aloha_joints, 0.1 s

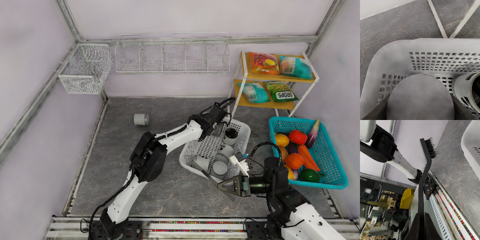R joints 21 34 13 -2 -66 47, 115 -96 189, 2 99 -14, 37 -14 -92, 8. L joints -48 134 115 -32 -19 -17, 447 -102 109, 63 -23 -74, -40 -92 -5, 65. Camera -120 39 852, 63 2 -78, 1 -100 -2
[-0.835, 2.333, 2.013, -0.561, -0.325, -0.295, 0.70, 0.369, 0.599, 0.229, -0.035, -1.157, 0.818, 0.09]

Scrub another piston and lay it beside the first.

[-0.820, 2.243, 2.004, -0.552, -0.240, -0.126, 0.54, 0.369, 0.599, 0.229, -0.035, -1.157, 0.818, 0.00]
